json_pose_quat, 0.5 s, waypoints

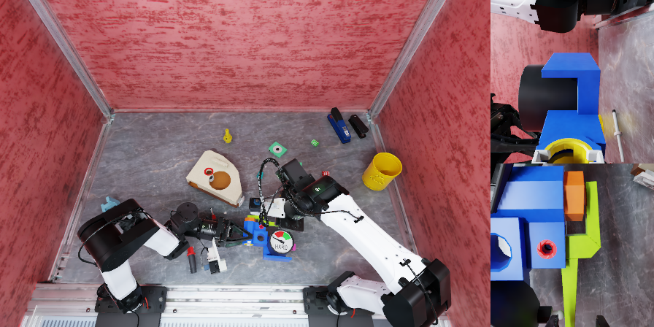R 196 -127 163, 9 31 -95, 99 -9 6, 20. L 152 -38 128, -17 -98 -6, 5 5 -100, 36. Camera -83 -38 924, 52 1 -85, 1 -100 -1
{"right": {"position": [0.196, -0.127, 0.163], "rotation": [0.087, -0.724, -0.670, -0.139], "gripper": 0.020}, "left": {"position": [0.152, -0.038, 0.128], "rotation": [0.045, -0.078, -0.725, 0.683], "gripper": 0.036}}

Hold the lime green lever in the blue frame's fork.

{"right": {"position": [0.193, -0.132, 0.178], "rotation": [0.094, -0.721, -0.673, -0.139], "gripper": 0.019}, "left": {"rotation": [0.046, -0.079, -0.725, 0.683], "gripper": 0.000}}
